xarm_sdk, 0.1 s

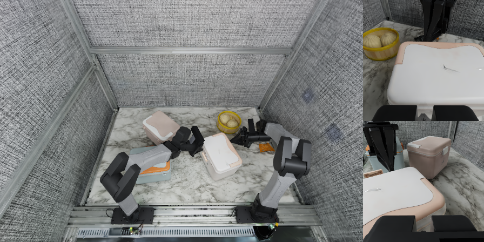R 354 -229 124, 16 94 -31, 99 -17 0, 0. L 296 -47 133, 28 -84 -47, -94 -33 2, 0. Camera -121 66 900, 63 -1 -77, -1 -100 0
right.set_servo_cartesian([354.1, -229.2, 123.9, -179.5, -71.7, 79.6])
right.set_gripper_position(0)
left.set_servo_cartesian([296.2, -46.8, 132.9, 177.2, -61.8, -68.3])
left.set_gripper_position(0)

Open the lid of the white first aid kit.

right.set_servo_cartesian([351.2, -226.5, 126.0, -175.5, -71.3, 75.5])
left.set_servo_cartesian([301.8, -60.3, 140.0, 178.3, -62.9, -69.2])
